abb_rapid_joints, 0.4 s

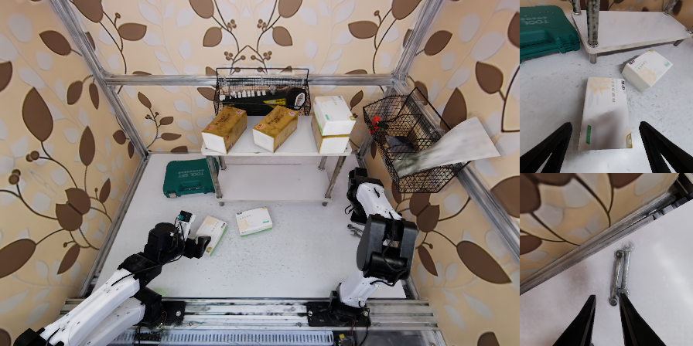R joints -13 96 70 -58 31 107, 288 -454 101, -3 -51 -86, -86 44 -23, 32. L joints -25 43 18 -14 6 -8, 232 179 96, 67 -41 -62, -40 -90 17, 92. Camera -140 -59 887, 65 1 -76, 0 -100 -1
T_ROB_R: MoveAbsJ [-12.9,96.3,69.6,-58.3,31.4,107.0], vmax, fine, tool0;
T_ROB_R: g_MoveTo 31.7;
T_ROB_L: MoveAbsJ [-25.1,43.0,17.8,-13.7,5.6,-8.1], vmax, fine, tool0;
T_ROB_L: g_MoveTo 92.3;

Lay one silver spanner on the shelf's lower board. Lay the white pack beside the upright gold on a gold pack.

T_ROB_R: MoveAbsJ [-15.4,112.8,81.7,-70.9,29.0,112.6], vmax, fine, tool0;
T_ROB_R: g_MoveTo 22.0;
T_ROB_L: MoveAbsJ [-25.2,44.7,17.4,-13.2,6.7,-8.0], vmax, fine, tool0;
T_ROB_L: g_MoveTo 93.2;
